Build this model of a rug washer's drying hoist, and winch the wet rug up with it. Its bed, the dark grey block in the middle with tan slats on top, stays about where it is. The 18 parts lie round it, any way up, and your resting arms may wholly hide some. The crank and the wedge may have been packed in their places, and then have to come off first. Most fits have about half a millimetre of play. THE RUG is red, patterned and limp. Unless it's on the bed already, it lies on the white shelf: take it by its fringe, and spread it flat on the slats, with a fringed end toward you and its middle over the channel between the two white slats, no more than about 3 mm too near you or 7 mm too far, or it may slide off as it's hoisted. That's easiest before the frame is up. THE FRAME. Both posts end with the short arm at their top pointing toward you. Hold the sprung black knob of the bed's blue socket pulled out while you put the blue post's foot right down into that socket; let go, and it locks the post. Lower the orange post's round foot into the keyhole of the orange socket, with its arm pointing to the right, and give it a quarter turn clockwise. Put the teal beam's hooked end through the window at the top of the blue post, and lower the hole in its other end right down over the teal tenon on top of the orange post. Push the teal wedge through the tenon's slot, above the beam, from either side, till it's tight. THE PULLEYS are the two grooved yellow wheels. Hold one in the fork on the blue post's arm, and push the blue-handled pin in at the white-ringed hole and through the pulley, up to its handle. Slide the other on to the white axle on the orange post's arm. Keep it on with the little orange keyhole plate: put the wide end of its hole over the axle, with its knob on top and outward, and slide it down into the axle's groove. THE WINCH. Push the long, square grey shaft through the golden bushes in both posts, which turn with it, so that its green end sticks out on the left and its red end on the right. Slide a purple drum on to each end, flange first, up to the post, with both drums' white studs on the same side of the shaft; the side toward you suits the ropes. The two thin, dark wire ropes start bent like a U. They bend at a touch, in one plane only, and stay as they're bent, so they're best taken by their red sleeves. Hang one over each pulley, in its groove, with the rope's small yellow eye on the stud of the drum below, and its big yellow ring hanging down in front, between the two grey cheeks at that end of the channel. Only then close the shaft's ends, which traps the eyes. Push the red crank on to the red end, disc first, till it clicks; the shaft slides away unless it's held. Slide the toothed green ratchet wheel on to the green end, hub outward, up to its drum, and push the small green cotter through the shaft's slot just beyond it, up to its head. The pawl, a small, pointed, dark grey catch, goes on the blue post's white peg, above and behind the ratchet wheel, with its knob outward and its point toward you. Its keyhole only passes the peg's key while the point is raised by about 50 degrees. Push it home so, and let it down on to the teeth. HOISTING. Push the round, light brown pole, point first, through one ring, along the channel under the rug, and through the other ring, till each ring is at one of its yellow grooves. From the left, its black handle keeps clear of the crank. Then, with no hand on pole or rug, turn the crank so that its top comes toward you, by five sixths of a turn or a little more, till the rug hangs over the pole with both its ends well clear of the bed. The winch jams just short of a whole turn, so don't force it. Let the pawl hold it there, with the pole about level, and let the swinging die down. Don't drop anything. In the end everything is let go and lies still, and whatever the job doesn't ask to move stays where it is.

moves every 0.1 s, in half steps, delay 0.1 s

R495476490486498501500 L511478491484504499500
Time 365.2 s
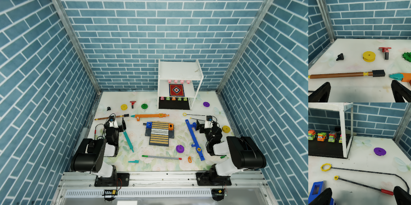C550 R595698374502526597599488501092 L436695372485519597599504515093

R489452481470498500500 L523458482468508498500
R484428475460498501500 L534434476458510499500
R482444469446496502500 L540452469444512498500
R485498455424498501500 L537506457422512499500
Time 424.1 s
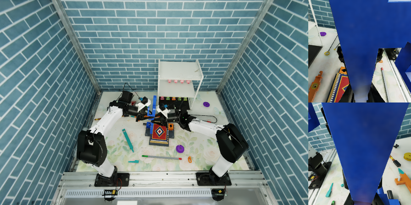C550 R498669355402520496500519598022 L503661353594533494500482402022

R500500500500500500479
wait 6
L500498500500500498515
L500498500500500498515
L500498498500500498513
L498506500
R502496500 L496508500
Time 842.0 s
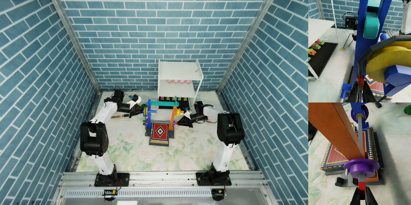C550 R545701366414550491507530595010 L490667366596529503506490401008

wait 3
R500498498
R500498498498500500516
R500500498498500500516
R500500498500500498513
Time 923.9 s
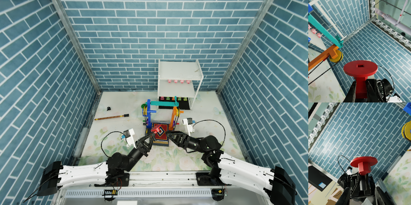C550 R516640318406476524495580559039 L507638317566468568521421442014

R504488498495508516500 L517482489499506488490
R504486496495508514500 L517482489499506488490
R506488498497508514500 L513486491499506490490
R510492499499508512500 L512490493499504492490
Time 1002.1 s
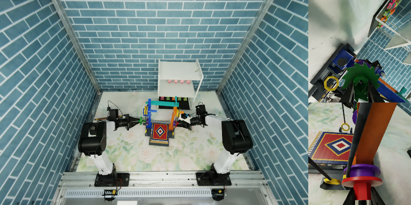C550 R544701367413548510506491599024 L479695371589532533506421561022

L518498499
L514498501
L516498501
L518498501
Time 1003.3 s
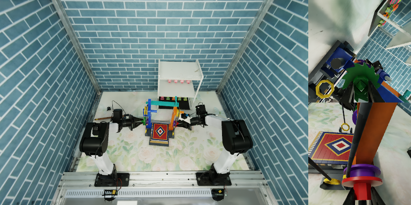C550 R544701367413548510506491599024 L486695370589532532506421561022

L518500501
L516500501
L510498501
L506498502
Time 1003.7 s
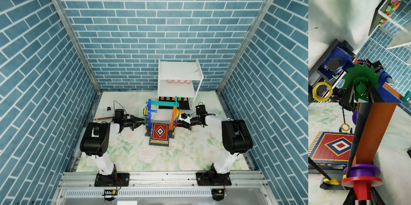C550 R544701367413548510506491599024 L488695370589532532506421562022

L506498500
L506500500
L506498500
L506498500
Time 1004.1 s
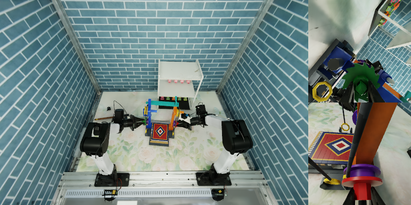C550 R544701367413548510506491599024 L488695370589532533506421562022

L506498500
L506498500
L506498500
R496498500 L504498500
R492496501 L504498500
R490496503 L504498500
R486496503 L504498500
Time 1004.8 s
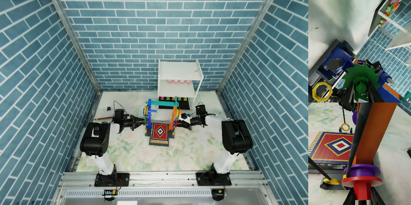C550 R544701367413548510507491599024 L488695370589532533506422562022

R486496503 L504498500
R486496503 L504498500
R486496503 L504498500
R486496503 L504498500
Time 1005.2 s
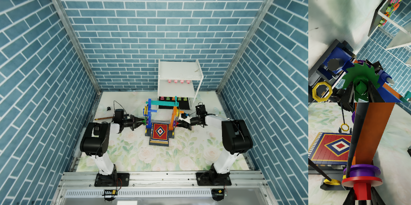C550 R544701367413548510508492599024 L488695370589532533506422562022

R486496503 L504498500
R488496501 L504498500
R488496501 L504498500
R486496501 L504498500
R486494501 L504498500
R484490501 L504498500
R482490501 L504498500
R480490501 L504498500
R482490501 L504498500
R482490501 L504498500
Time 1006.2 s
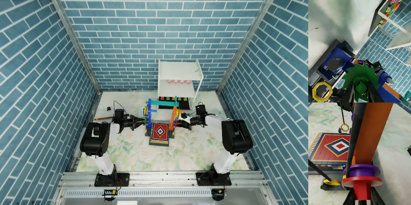C550 R544701367413548510508493599024 L488695370589532533505422562022

R482492499 L504498500
R482490499 L504498500
R482492499 L504498500
R482492499 L504498500
R482492499 L504498500
R482492499 L504498500
R490494499502500500490 L504498500
R498498500498502500490 L504498500
R498498500498502500516 L504498500
R496498500498500500516 L504498500
R496498500500500500514 L504498500
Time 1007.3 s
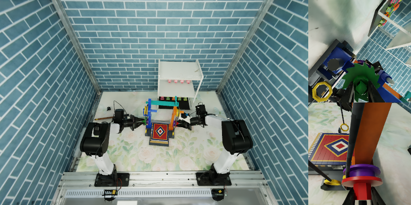C550 R544701367413549510509495599031 L488695370589532533505422562022

R492488503 L504498500
R490480507506498506500 L504498500
R490476507509498507500 L504498500
R512466505509498507500 L504498500
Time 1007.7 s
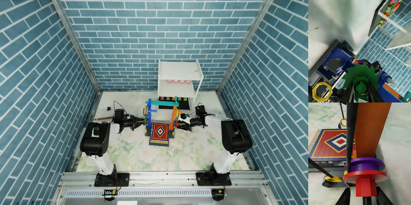C550 R545704366415552509510498600038 L488695370589532533505422562022

R536456502509500507500 L504498500
R550454493500508506500 L504498500
R555450490496518506500 L504498500
R545458481492528505500 L504498500
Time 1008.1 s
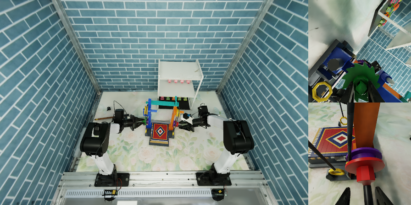C550 R550702365415552511513500599038 L488695370589532533505422562022

R540474469484534505500 L504498500
R540486469478540503500 L504498500
R545490483478546499500 L504498500
R547490489478548497489 L504498500
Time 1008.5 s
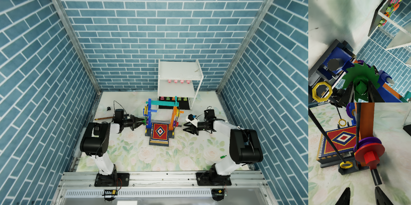C550 R556700358417553519529511595038 L488695370589532533505422562022

R547492489478550497489 L504498500
R549494489478550497494 L504498500
R551496489478550497500 L504498500
R551496489478550495500 L504498500
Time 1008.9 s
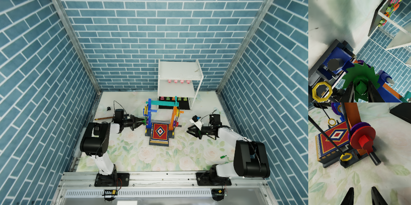C550 R563700353424557530551523583028 L488695370589532533505422562022

R551498485478550495500 L504498500
R551502481474550496500 L504498500
R553504476472550496500 L504498500
R552506474472552496500 L504498500
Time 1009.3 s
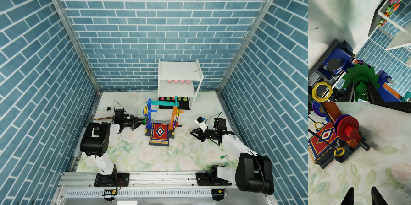C550 R570700349434563540569531565028 L488695370589533533505422562022

R552508472472552496500 L504498500
R552508470470550496500 L504498500
R552508470470550496500 L504498500
R552510468470550496500 L504498500
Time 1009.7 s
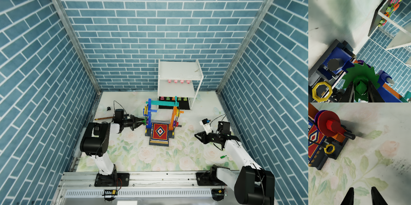C550 R577701344445570545583537542028 L488695370589533533505422562022

R552508466470550496500 L504498500
R554510466470552496500 L504498500
R554510464470552496500 L504498500
R554508466472550496500 L504498500
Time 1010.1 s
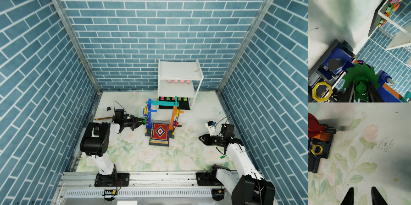C550 R583702338457578545590541515028 L488695370589533533505422562022

R554506466472550494500 L504498500
R554504466472550494500 L504498500
R554500468474550494500 L504498500
R556494472475550492500 L504498500
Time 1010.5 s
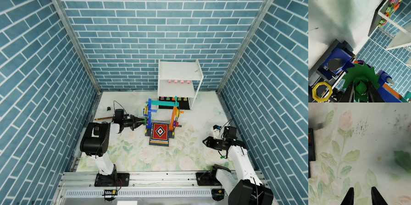C550 R590705331468586540590540485028 L488695370589533533505422562022

R557490476477550491500 L504498500
R557488476477548491500 L504498500
R558490474477550491500 L504498500
R556490474475548490500 L504498500
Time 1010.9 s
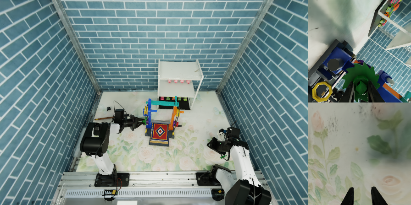C550 R596706326479592533584534459028 L488695370589533533505422562022

R556492472475548490500 L504498500
R556492472475548490500 L502498498
R558492470475550490500 L498498498
R558492470475548490500 L500498498500502500515
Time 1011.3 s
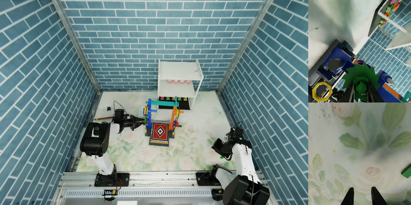C550 R602707320487597522572525436028 L488695370589533533505422562022

R558490470475548490500 L500498498500502500515
R556490472477546489500 L487494493500502500514
R550490475479540489500 L473490492
R545490477483534489500 L467490490
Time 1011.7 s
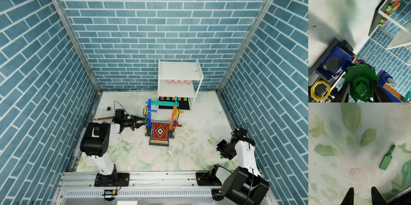C550 R608707316492599511555514418028 L488695370589533533506421561036

R533488486489522491500 L471494490
R531488490491520491500 L469500492
R530488492491518491500 L471500490
R531488490491518491500 L469496492
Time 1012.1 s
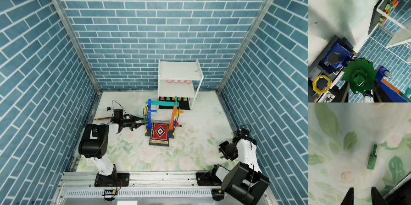C550 R611708313494600504545507411028 L486694369589532532507421561036

R531488490491518491500 L467494492
R533488490491518491500 L469494492
R530486492491516491500 L472496494
R526486494495512490500 L478496495
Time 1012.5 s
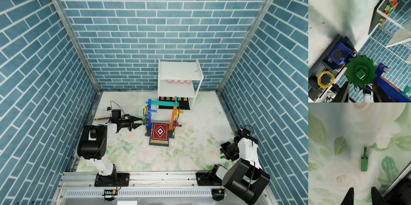C550 R613708311494600499538502407028 L484693368589533532507421561036

R520486497497506492500 L482496497
R518486499499504492500 L484494499
R516486499499504492500 L484494501
R516486501499502492500 L484494501
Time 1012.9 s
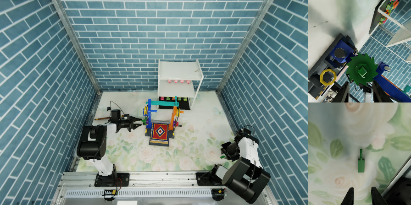C550 R614708311495600498535500406028 L483693367589533532507421561036

R514488501500502494500 L486496503
R510492499 L492496503
R504496500
R502500498
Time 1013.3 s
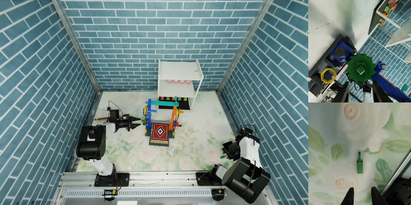C550 R616706311498600498534499406028 L481693367589532532506422562036

R500500500
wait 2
R498520504
R498536504502498500500
R498542504
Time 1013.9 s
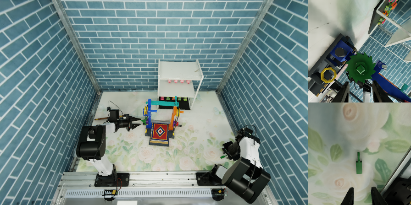C550 R616707311498600498534498406028 L481692367589532532506422562036

R496548502
R498542506
R498540506
R498536506
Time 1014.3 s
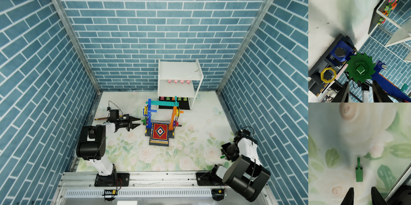C550 R616712311498600498534498406028 L481692367589532532506422562036

R498530504
R496530504
R494530502
R494532500
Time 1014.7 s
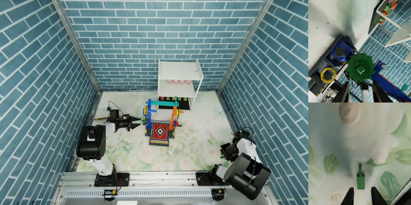C550 R617715311499600498534499406028 L481692367589532532506422562036

R494528498
R494522500
R494516498
R492514499
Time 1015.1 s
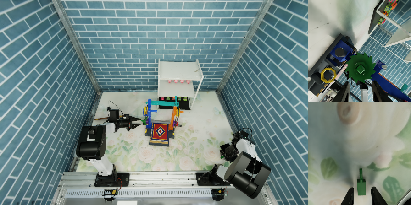C550 R617717312499600499534499406028 L481692367589532532506422562036

R492514497
R492514497
R492512497
R494508498
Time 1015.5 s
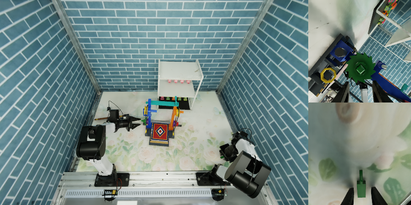C550 R617718311499600498534499406028 L481692367589532532506422562036

R498504500
hold
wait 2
R496502498502500500473
R496502498502500500473
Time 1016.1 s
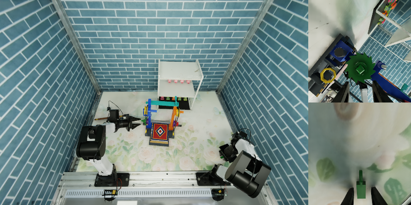C550 R616719311499600498534499406019 L481692367589532532506421561036

R498502498500500500490
R498502496498500502490
R498502496498500502490
R498502496
R498502496
R498488496
R498474496
R498448496
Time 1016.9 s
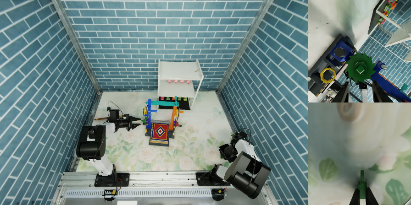C550 R616719311499600499534500406011 L481692367589532532506422562036

R500422500
R504430506
R502454502
R495478492
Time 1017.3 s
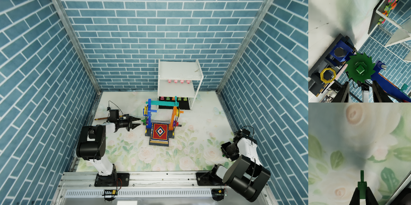C550 R617711312499600500534500406011 L481692367589532532506422562036

R496484494
R500484500
R502484504
R504484506
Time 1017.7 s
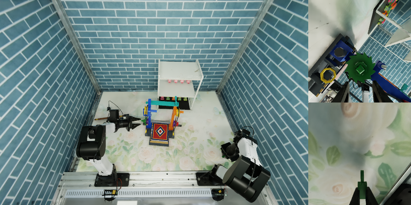C550 R616711311497600497534498406011 L481692367589532532506422562036

R504486506
R502492504
hold
hold
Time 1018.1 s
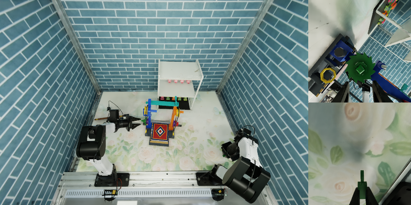C550 R616709311498600498534499406011 L481692367589532532506422562036

hold
hold
R472496506502488498490
R443490512504474498490
R431490511502472498490
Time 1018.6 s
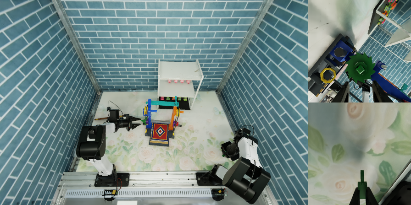C550 R614708312499600500539500408011 L481692367589532532506422562036

R424496501500474500490
R420502495496476500490
R425504493494478500490
R425508489494480500490
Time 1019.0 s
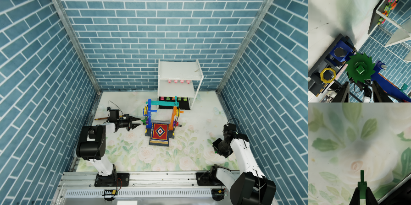C550 R601705316500600504558504419011 L481692367589532532506422562036

R425512489492482499490
R427512491494480496490
R427514491496482496490
R429516495496484494490
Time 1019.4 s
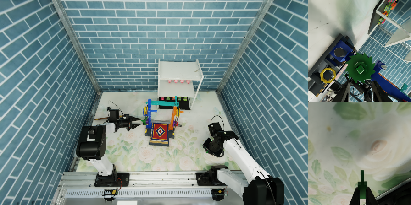C550 R588705316498600502572503431011 L481692367589532532506422562036

R428518501498482494490
R424518509502482494490
R421514515506482496490
R417514520508482497490
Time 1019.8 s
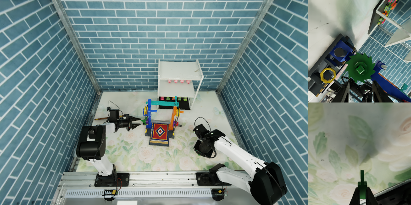C550 R575708313499600497583499445011 L481692367589532532506422562036

R445510520508490499490
R443512520508490499490
R435512516506484500490
R415516514504476498490
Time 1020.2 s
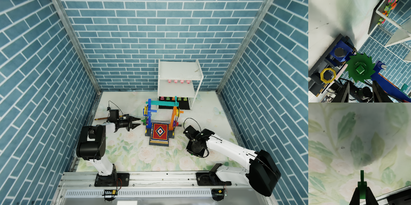C550 R564709314500600497589499454011 L481692367589532532506422562036

R437514514506484500490
R443514514506486502490
R449514511506486500490
R445514510504484500490
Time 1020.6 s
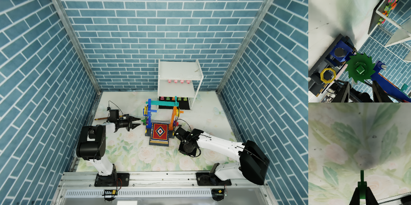C550 R554711315500600497594499465011 L481692367589532532506422562036

R449514509504486500490
R460512509504488500490
R470510508504490500490
R482516507502494500490
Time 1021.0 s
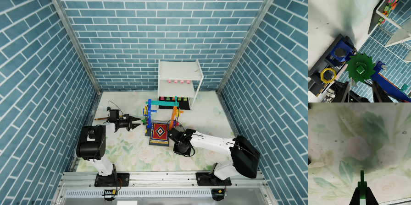C550 R546712315500600497596499473011 L481692367589532532506422562036

R490520507
R492524505
R494528502
R496530500502496498490
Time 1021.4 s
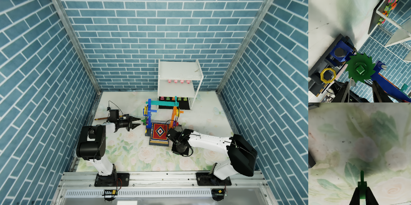C550 R544713316499600498596500474011 L481692367589532532506422562036

R498530498
R504526496
R508522495
R510520495500498494490
